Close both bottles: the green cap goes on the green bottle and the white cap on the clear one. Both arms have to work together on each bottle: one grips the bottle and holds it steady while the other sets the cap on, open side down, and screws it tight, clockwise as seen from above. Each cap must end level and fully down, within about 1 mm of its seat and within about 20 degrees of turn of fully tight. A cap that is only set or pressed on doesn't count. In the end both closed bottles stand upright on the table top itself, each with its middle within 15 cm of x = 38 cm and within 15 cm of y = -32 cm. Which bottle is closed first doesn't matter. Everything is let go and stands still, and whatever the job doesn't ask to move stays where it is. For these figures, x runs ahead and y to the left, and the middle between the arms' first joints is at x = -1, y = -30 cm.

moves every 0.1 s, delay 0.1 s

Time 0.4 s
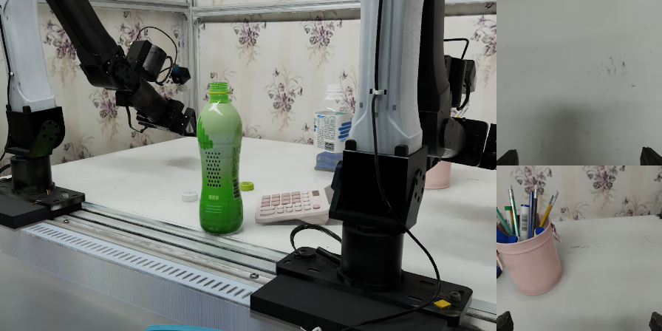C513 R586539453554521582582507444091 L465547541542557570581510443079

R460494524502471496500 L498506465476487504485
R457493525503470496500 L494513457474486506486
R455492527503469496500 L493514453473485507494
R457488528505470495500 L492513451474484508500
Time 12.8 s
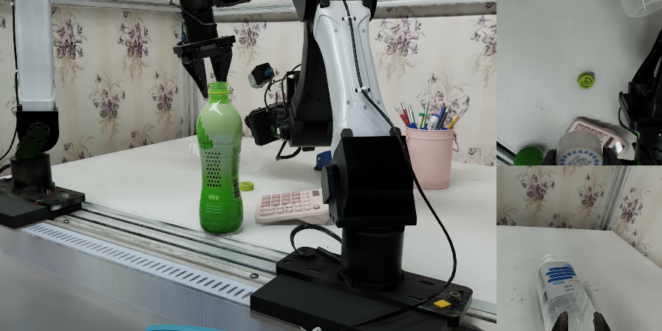C513 R503539519449506586583478551014 L486523490518598506589481542029

R500501500500500500504
R500501500500500500504
R500501500500500500504
R500501500500500500504
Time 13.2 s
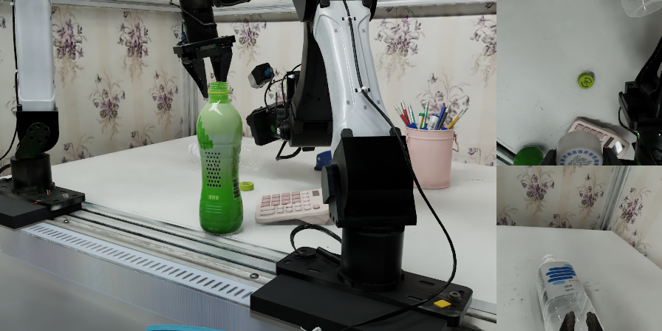C513 R503539519449506586583478551006 L486523490518598506589481542029

R500501500500500500504
R500501500500500500504
R500501500500500500504
hold
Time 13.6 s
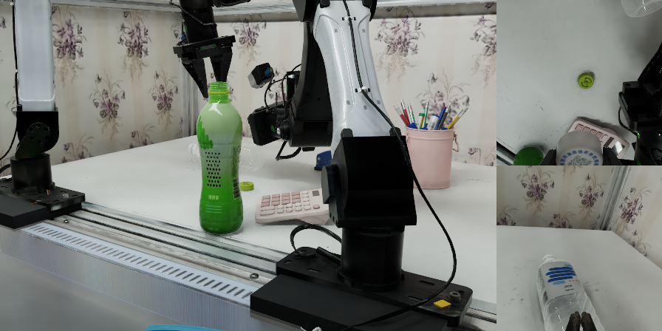C513 R503539519449506586583478551000 L486523490518598506589481542029

R511501501496503500540 L498511497499499502500
R522501501492505500540 L497521493499499503500
R532502499487508500539 L494535489498498505500
R541499497484510501516 L493543486497497506500
R538495496484509501508 L495541487498496505500
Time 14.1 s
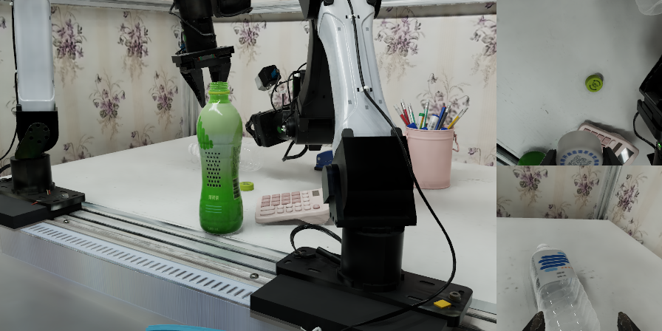C513 R509541519452512587585482549051 L485529488515599504590485542029

R535498492483509501500 L497541488498495505500
R534505488481510502500 L497543488499495505500
R532509486481510502500 L497542489499495506500
R532509483480510502500 L495547489498495507500
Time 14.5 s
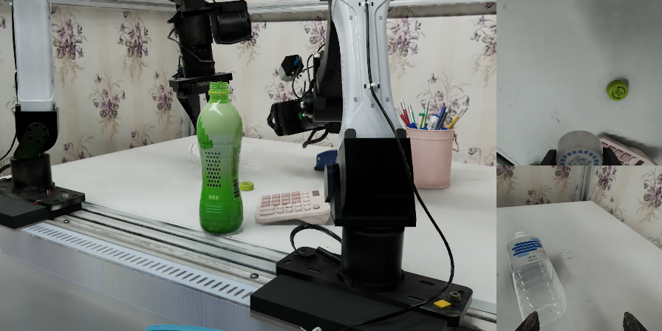C513 R521539517460523589590489543055 L483541483510599502589490544029

R532509480479510502500 L495549489498495507500
R529507479481509502500 L494546490498495507500
R530508473479510503500 L495543491499496506500
R530511467477511503500 L497540494499496505500
